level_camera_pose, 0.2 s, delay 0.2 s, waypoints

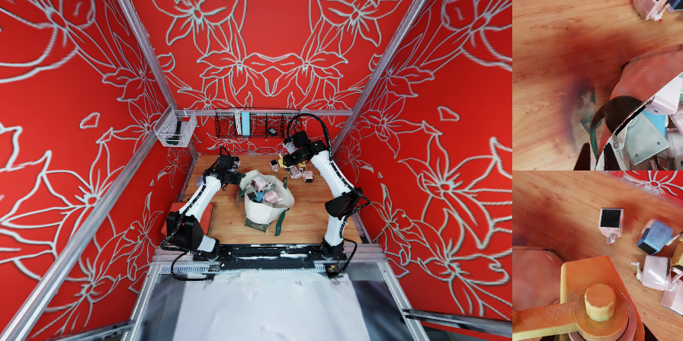R 191 609 574, -23 85 47, 90 0 44, 51. L -103 681 502, 29 81 51, 94 -13 -31, 10. Camera 879, 0 77 64, 100 -1 0
R548652394477585547590500544051 L474670376529581551594487469010

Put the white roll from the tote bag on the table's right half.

R547675409483590540593501537010 L474670376530581551594486468000
